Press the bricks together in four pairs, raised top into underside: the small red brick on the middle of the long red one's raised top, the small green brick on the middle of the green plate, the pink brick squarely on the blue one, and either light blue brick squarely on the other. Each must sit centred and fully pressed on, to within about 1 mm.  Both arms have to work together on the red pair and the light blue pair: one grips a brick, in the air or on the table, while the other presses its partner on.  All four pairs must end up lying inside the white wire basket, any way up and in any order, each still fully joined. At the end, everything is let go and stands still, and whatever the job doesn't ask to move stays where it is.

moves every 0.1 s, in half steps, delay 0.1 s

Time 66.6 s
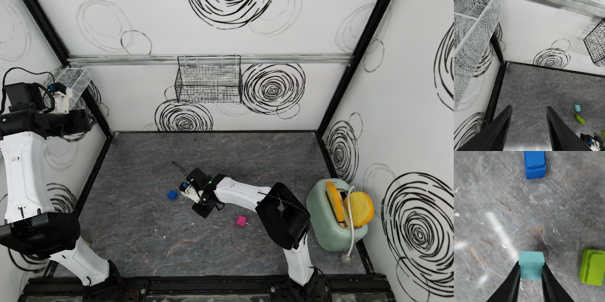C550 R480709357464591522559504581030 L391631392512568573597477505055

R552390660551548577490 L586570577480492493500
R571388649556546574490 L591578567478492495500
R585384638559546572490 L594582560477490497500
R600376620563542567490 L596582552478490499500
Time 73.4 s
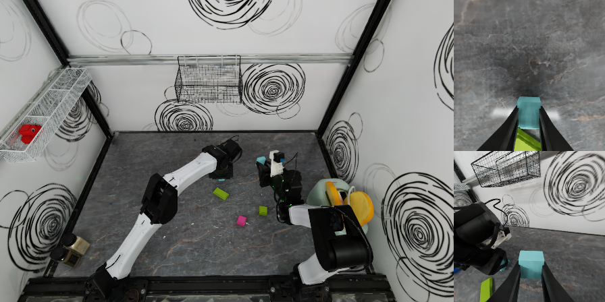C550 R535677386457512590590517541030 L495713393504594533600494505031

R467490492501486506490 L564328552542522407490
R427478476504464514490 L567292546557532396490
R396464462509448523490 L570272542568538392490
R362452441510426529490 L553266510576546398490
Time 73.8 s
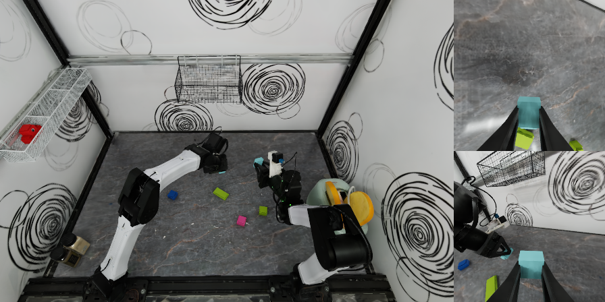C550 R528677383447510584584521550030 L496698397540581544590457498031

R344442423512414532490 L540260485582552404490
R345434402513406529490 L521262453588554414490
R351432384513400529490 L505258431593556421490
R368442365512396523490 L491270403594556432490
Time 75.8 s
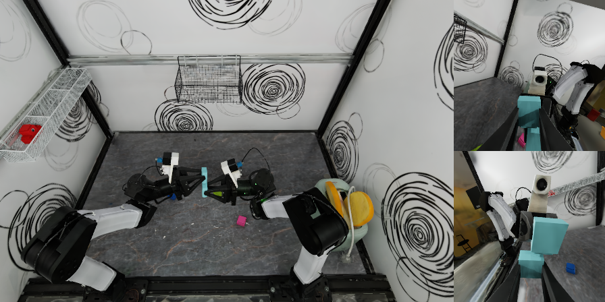C550 R482660343401490488486528595031 L483650351595481524516465408031

L503484470515508498490
L503484470515508498490
L502486473513506499490
L502486480511504498490
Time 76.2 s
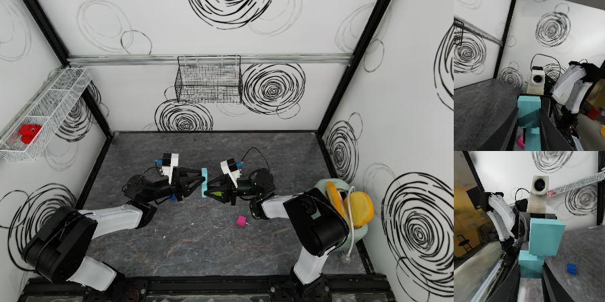C550 R482660343401490488486529595031 L483650349596480521514468406031

L499486487508502498490
L498488492
L498494497
hold
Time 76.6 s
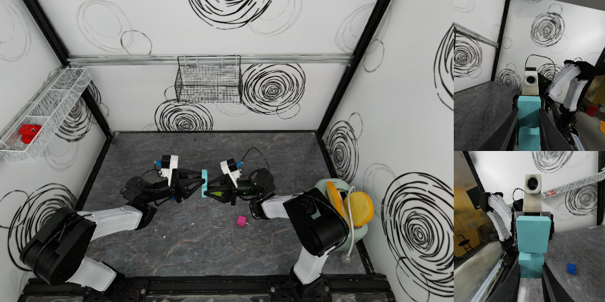C550 R482660343401490488486529595031 L483648348596478519513472405031

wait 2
L501504502
L501506502497496502490
L500508500
L501510502
L500510504
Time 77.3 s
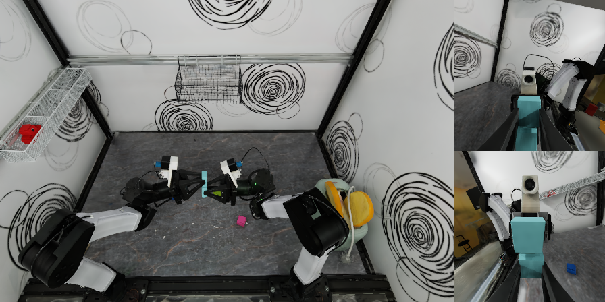C550 R482660343401490489486529595031 L483649346596479519513472405031

L500512507
L501510509
L499506510
L499504510
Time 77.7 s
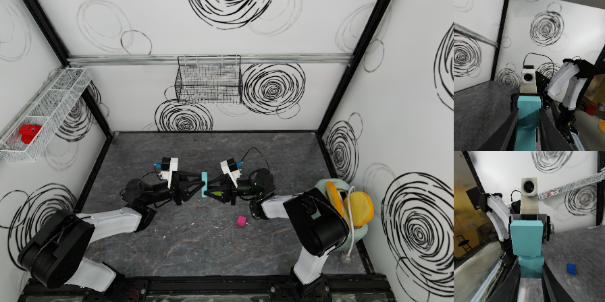C550 R482660343401490489486529595031 L483649346596479520513472405031

L501506509
L501506509
L500506507
L501506506
L502506503
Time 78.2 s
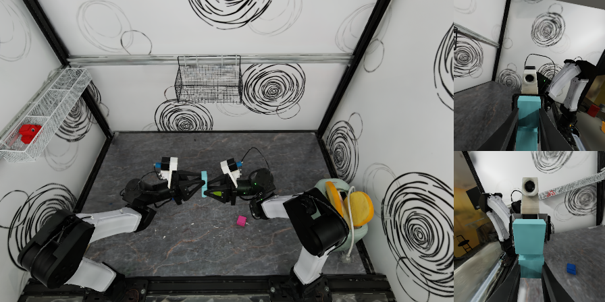C550 R482660343401490489486529595031 L483649347595479521514471405031

L502506503
L501504502
L501504502
hold
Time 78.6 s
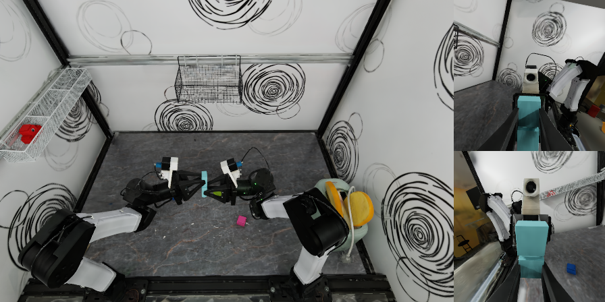C550 R482660343401490489486529595031 L483650347595479522515470406031

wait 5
L498498501
L498500501
hold
hold
L501502497
hold
L501504497
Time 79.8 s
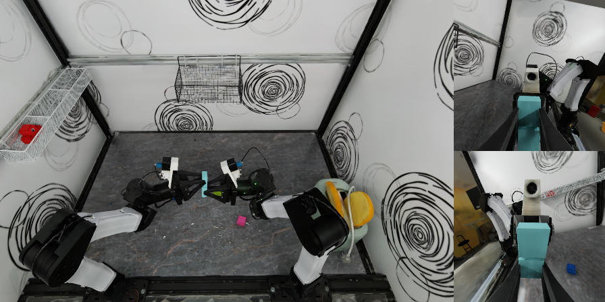C550 R482660343401490489486529595030 L483650347595479522515470406031

L499506498
L499506498
L499508498
L498508497
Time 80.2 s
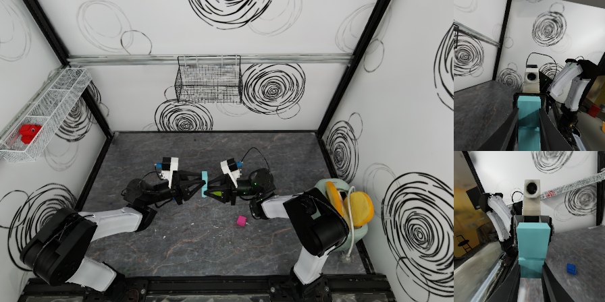C550 R482660343401490489486529595030 L483650347595479521515471405031

L498508497
L498508497
L498508497
L498508497
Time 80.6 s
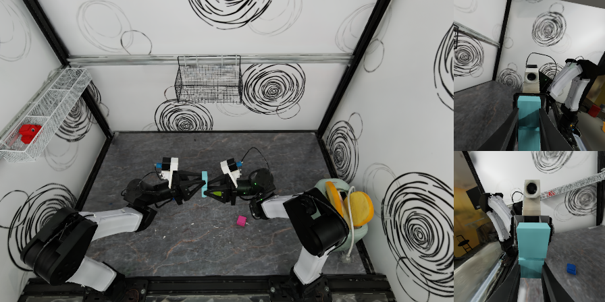C550 R482660343401490488486529595030 L483650347595479521515471405031

L499508498
L502508499
L502508499
L502508499
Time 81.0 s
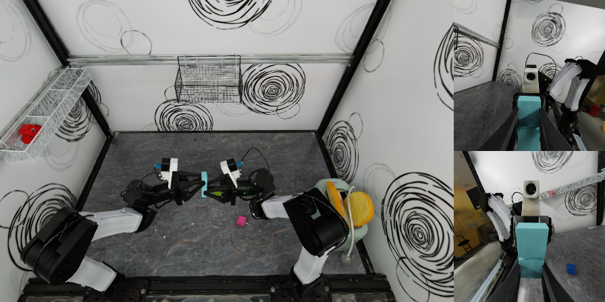C550 R482661343401490488486529595030 L483651347595479522515471405031

L500508500
L501506502
L501506502
L501506502
L501506502
L501506502
L501504502
L501504502
L501504502
L501504502
L501504502
L501504502
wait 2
L500506500
L500508500
L500510500
L499512498496500500490
L501516497
R502496499 L500520496
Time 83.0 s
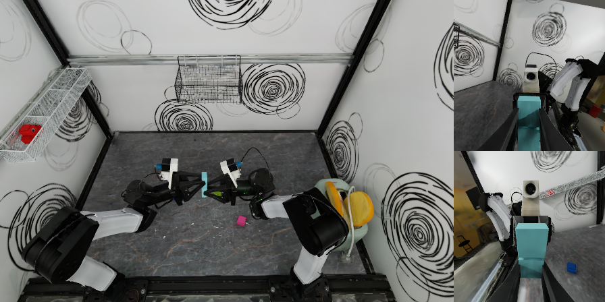C550 R482661344401490489486530594030 L483651347595479522515471406031

R502496499 L500522496
R501494497 L500520493
R501494497 L501518495
R501494497 L501518495
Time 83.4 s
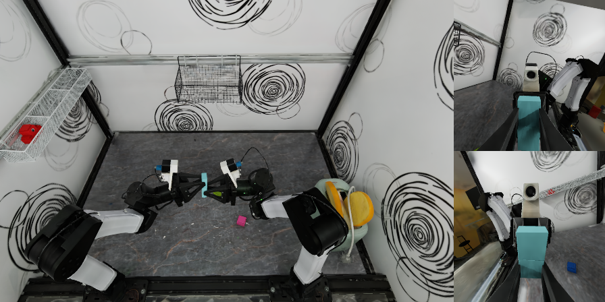C550 R482661344401491488486530594030 L483652347595477522515470406031

R502494499 L501518495
R502494499 L501518495496502505490
R502494499 L501518495496502505490
R502494499 L502518496496502505490
R502494499 L500518496
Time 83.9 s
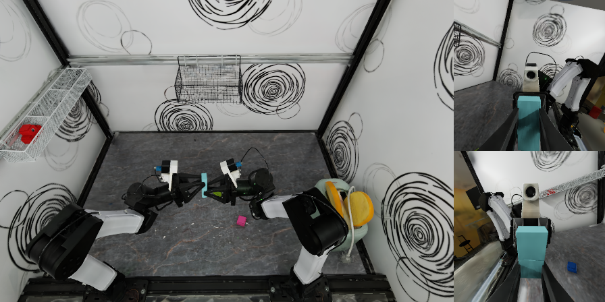C550 R482662343401491488486530594030 L483653347595477523515470406031

R500492500 L501514497
R500492500 L501514497
R500492500 L502514496
R501494502 L501514497
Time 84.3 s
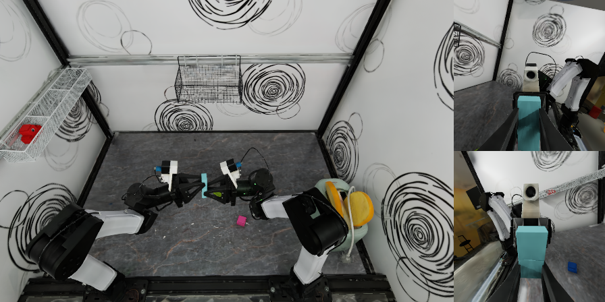C550 R482661343401491488486530594030 L483652347595477522515471406031

R501494502 L501514497
R500494500 L501516497
R500494500 L501516497
R500496500 L501516497
R501496502 L501516497496502505490
R501496502 L502516496496502505490
R501496502 L501516497496502505490
L501518497496502505490
L502518499496502505490
L502516496496502505490
L502518499496502505490
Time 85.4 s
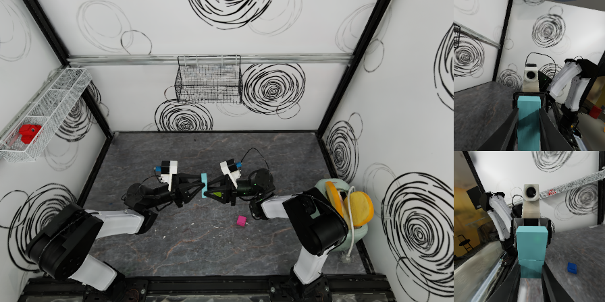C550 R482661343401490488486529595030 L483652346595476522515471405031

L502518499496502505490
L502518499496502505490
L503504501
L502492503498502504490
R500498500500500500527 L502494503
R500498500502500499527 L503494501
R500500500501500497523 L503494501
R497522499493496492500 L499476498508500498490
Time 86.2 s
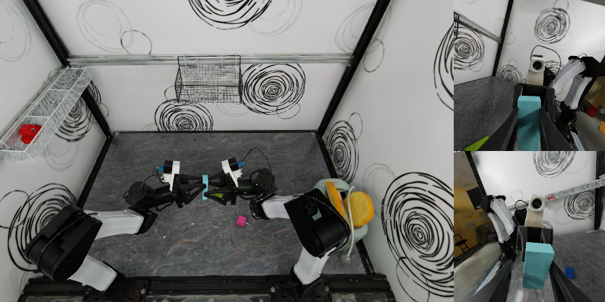C550 R483656344401487490487523596056 L484656346596483521514465407031

R496536498489494490500 L497468502511498496490
R495536496487494489500 L496462500515498493490
R495534496488494491500 L496460500514498492490
R495532496488494491500 L496460500514498492490
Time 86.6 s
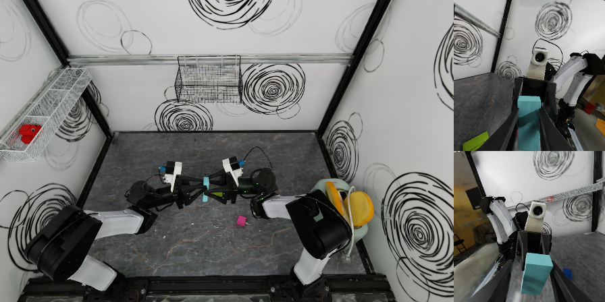C550 R483657344401488490487525596056 L484657346597484521514464408031

R505530497490496492500 L488460500515496491490
R514524501492496495500 L483462499514496492490
R535516512495504499500 L469462514512492493490
R553514522496512500500 L459468529509488495490
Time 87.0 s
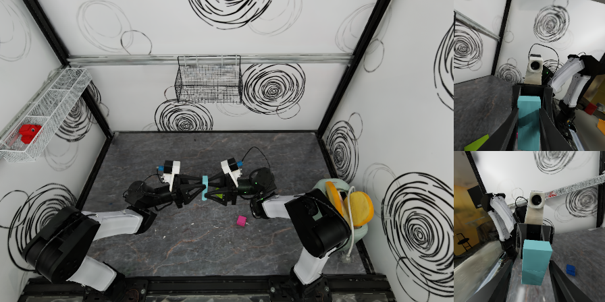C550 R485660344401490489487527595056 L481654348595481523516468407031

R570512551495532503500 L451462562506480499490
R577508570494548506500 L450454588504472500490
R584506597496570505500 L445444615501464502490
R588502620498588504500 L441446631498456504490
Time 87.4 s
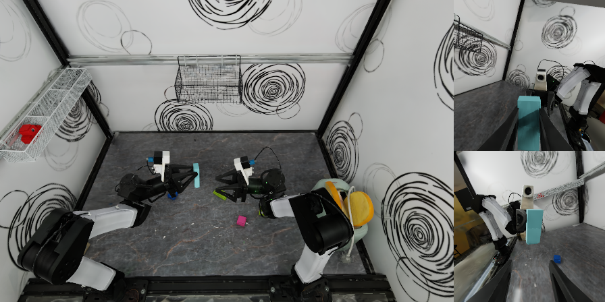C550 R496664356401490513509531595056 L473646362591480537530471409031

R602506628502598499500 L429450638494452506490
R615520629500604493500 L421456641492448507490
R632540619495606484500 L408462639489446509490
R644550607494606478500 L402470636486444511490
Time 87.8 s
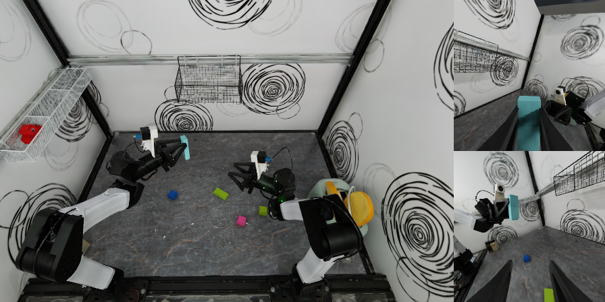C550 R509666372414493551547530583056 L462634380581480556550474418031

R656554588492602472500 L391476629484444512490
R664560572492600467500 L381478620482444513490
R673566550487596463500 L371480608480444514490
R676566532484592458500 L365478597480442514490
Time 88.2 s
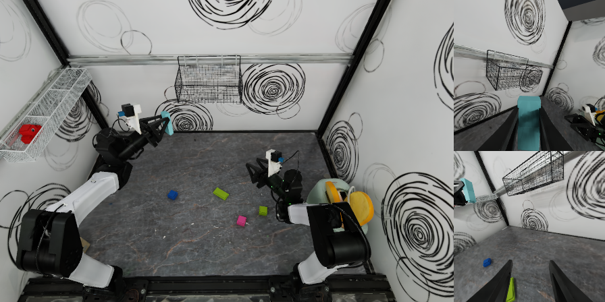C550 R534676384452509587586521545056 L441623399559486579575475439031

R665560515484584458500 L357478581479442515490
R654554501484576458500 L353480570479442515490
R620544491487560466500 L346482555477442516490
R595530487489546474500 L342482544475442517490
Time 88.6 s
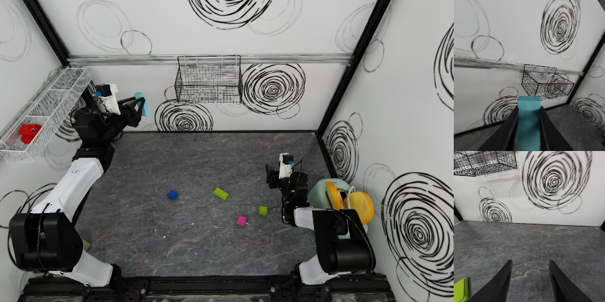C550 R553685386483523596598507516056 L421614407537492592590478462031

R561512489497530483500 L339484524474444518490
R542500491501520490500 L338484511472444519490
R525494492504512495500 L341490491469444519490
R519492493503510498500 L342492478468444517490
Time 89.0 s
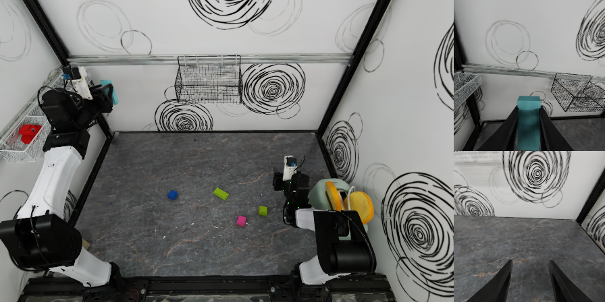C550 R558687386494527596600500506056 L396604408509501600599486491031

R516490492504508500500 L346500464467446515490
R516490492504508500500 L349502458467448515490
R513488495504506500500 L359512471469456511490
R508488498504504500500 L368520486472466508490
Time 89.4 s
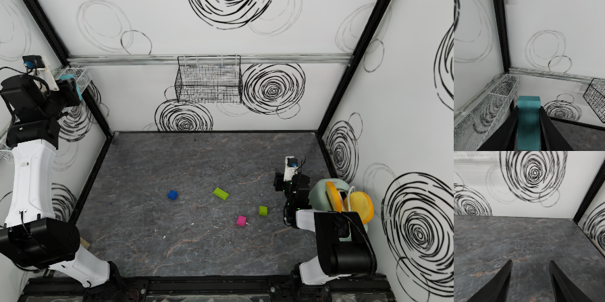C550 R560687385497527596600500504056 L372596400481510598598495520031

R503492501 L381534515477480504490
R500496500 L387542537481490500490
L403548549485498498490
L420544550488502496490
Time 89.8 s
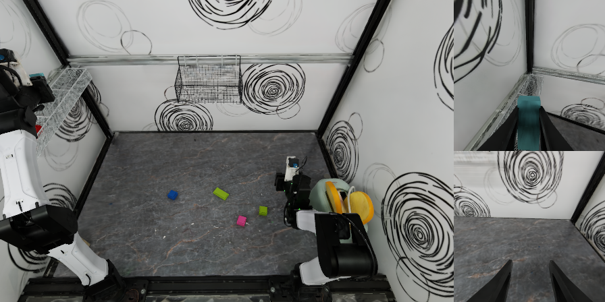C550 R560686385498526597600499503056 L350598403468518593595499532031

L450552542486506497490
L469556535485506495490
L487574529483508494490
L492584530481506492490
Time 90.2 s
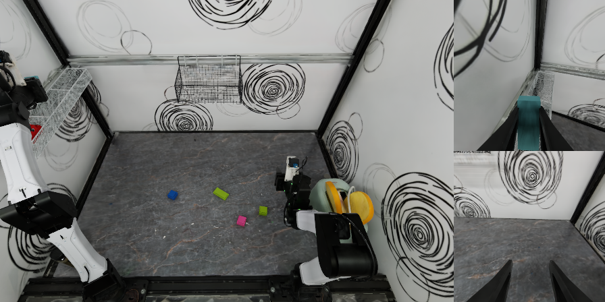C550 R560686385498525597600499503056 L345604407469523592595499532031

L493586527481504492490
L493584527481504492490
L494566525485504495490
L496556524488504496490
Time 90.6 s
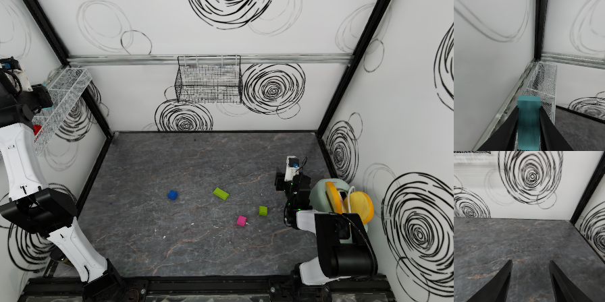C550 R560686385498525597600499503056 L344612409471531590595500531031

L496546521491502496490
L500536519495502496490
L499530517
L496528516
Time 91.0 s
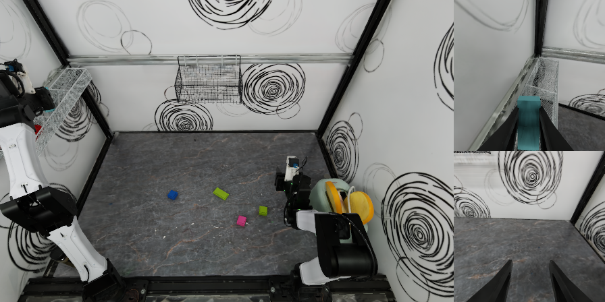C550 R560686385498525597600499503056 L344616409471534589595499531031

L498518515
L499514514
L497514514
L496514512
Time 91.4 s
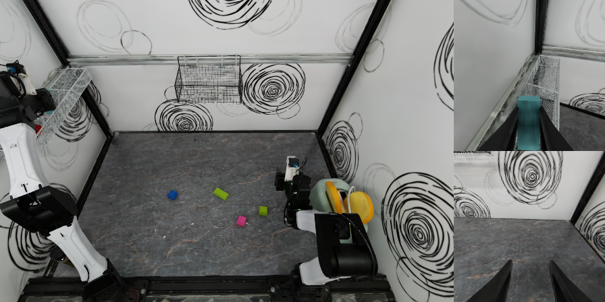C550 R560686385498525597600499503056 L344617410471534589595499531031

L498510508
L500506507
L502502503
hold
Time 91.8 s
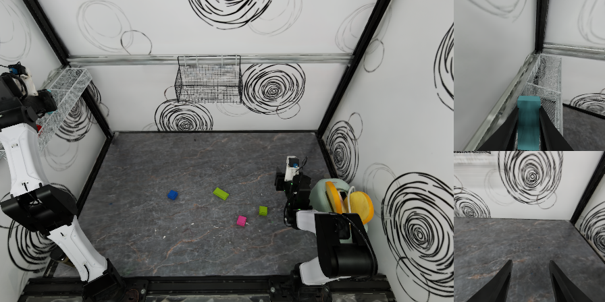C550 R560686385498525597600499503056 L343619411471535589595499531031

L503496501
L502496499
L502496499
L502496499
L502496499
L502496499
L502496499
hold
L502496499500500500514
L502496499500500500513
L502496499500500500512
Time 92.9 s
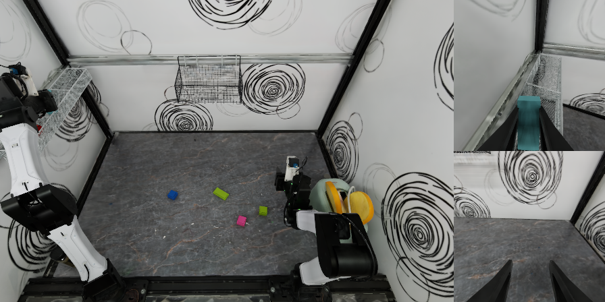C550 R560686385498525597600499503056 L343618411472534589595499531043

hold
L500504500
L500506500
L500506500
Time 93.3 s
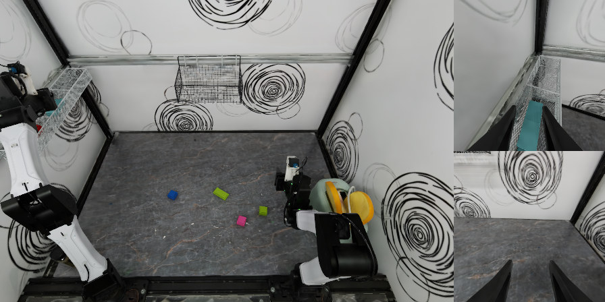C550 R560686385498525597600499503056 L343617411472534590595499531043

L500506500
L500506500
hold
hold
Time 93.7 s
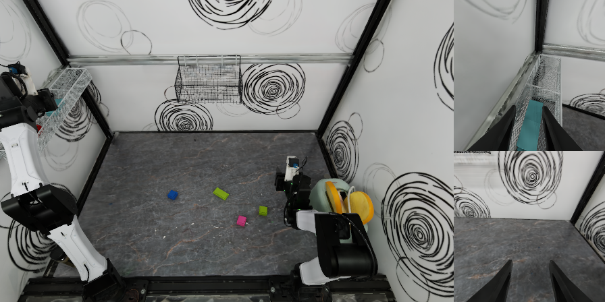C550 R560686385498526597600499503056 L343618411472535589595499531043

hold
R501488506 L501492497501500502500
R500478512 L501482495504500502500
R499448522 L503456489509500504500
R501412532 L506430483517500506500
R500374535 L513410476523500507500
R499364529 L517408471523500507500
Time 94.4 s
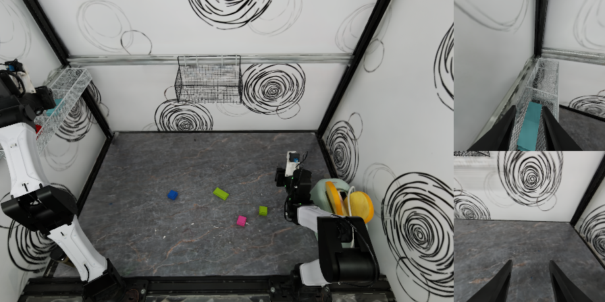C550 R560673390498522597600499502056 L344614411472531591595498530043

R500380516 L545406454521500508500
R500404504491500501500 L572402441522500510500
R501440495488500500500 L608414435520502509500
R501462490488500500500 L626428441518502510500
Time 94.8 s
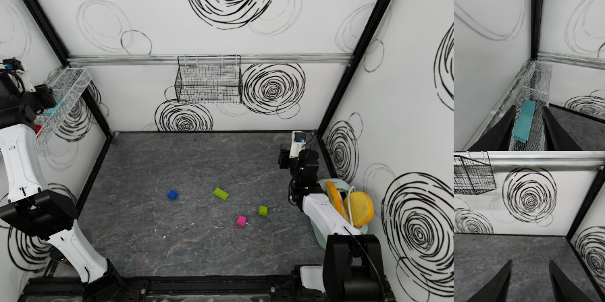C550 R560656392498522598600500502056 L357607404475527593596498527043

R501480490491500501500 L625462472509508511513
R501484495 L615494501502512511513
R501480497 L605528535492520510507
R501474497 L603556555483524510500
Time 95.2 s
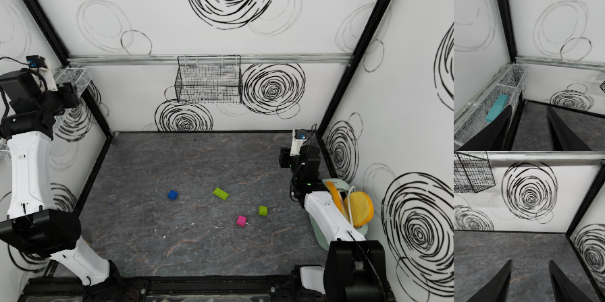C550 R560658391498527596600500502056 L379606406486527595599500514055

R502468499 L610568560479530512500
R500466500507500500500 L614582562476532514500
R500468500507500500500 L621580551477534516500
R500478500 L625570541480536517500
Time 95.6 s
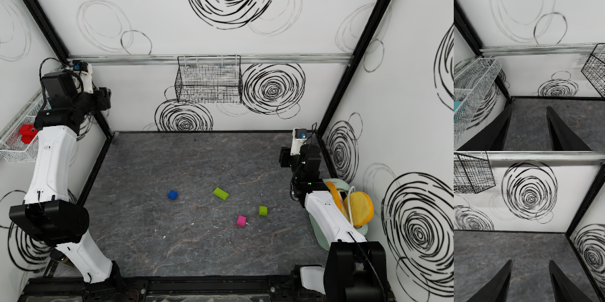C550 R560655391498526597600500502056 L397619416501538592600504498055

R500492500 L631562531483538517500
L633560527483540517500
L637566518481540516500
L638570513481540516500
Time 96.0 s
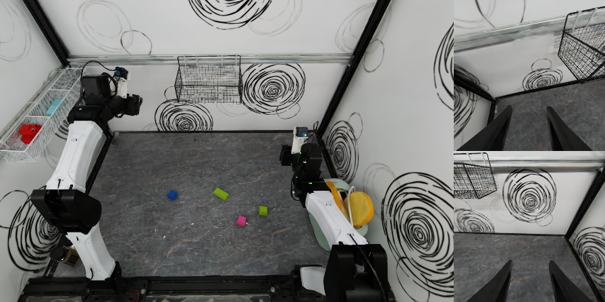C550 R560654391498525597600500502056 L420630422517548586597509476055

L638576501481542516500
L639576494484542516500
L638574485484542516500
L639572479486542515500
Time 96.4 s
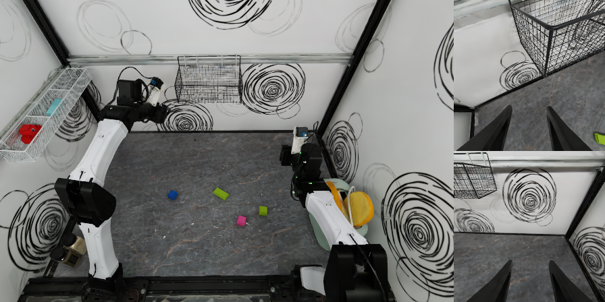C550 R560654391498525597600500502056 L445644421532558575588511454055

L637570472486542515500
L635572465486542515500
L632572456486544515500
L631574450486544515500
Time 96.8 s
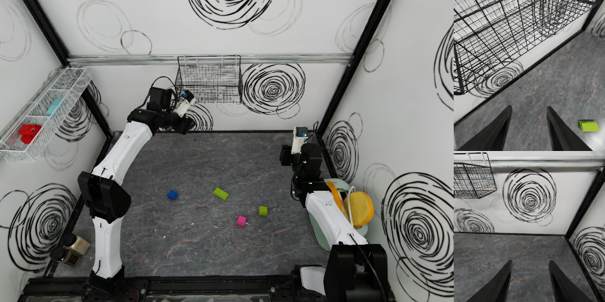C550 R560654391498525597600500502056 L471657416544567559573512432055

L627576440486544515500
L624576435488544514500
L622578427489544516500
L619576422489544516500
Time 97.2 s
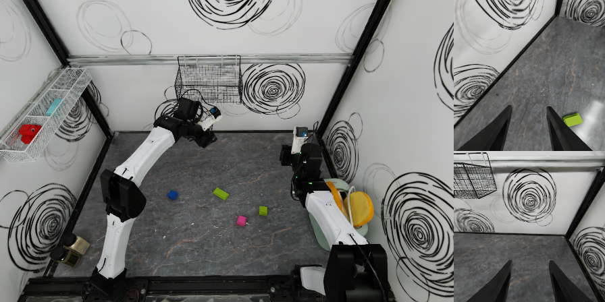C550 R560654391498525597600500502056 L490668407550574545557511418055

L615574415489544516500
L609574409488544514500
L602576402488544514500
L597576397488544514500
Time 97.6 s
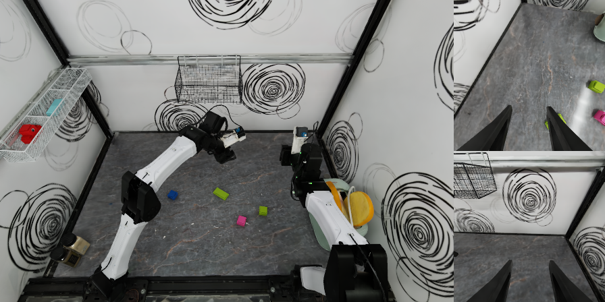C550 R560654391498525597600500502056 L510680393553580528536509407055

L593578391488546514500
L588576386488546514500
L580576380489546516500
L574576374489546516500
